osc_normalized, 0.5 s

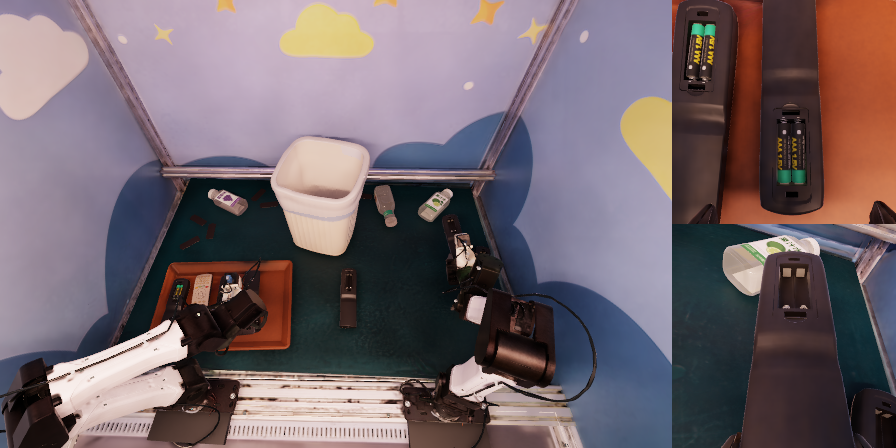R 382 -400 91, 90 -9 -44, 4 -96 27, 48. L 184 218 93, 55 9 -83, 14 -99 -1, 70. Camera -123 -55 895, 61 3 -79, 4 -100 -1

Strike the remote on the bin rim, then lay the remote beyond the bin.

[-0.109, -0.040, -0.301, 0.250, 0.141, -0.089, 0.06, 0.000, 0.000, 0.000, 0.000, 0.000, 0.000, -0.49]
